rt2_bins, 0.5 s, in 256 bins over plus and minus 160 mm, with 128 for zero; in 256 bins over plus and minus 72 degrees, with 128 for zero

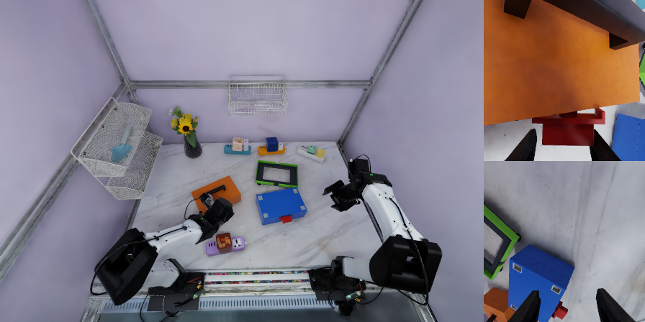R 268 -313 142, 29 18 -94, -81 -48 -34, 55. L 266 131 56, 65 -18 -74, 40 -75 53, 49. Camera -128 63 874, 64 -1 -77, -2 -100 0

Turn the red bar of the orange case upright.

0 128 128 128 128 128 128 100 130 129 129 149 138 130 124
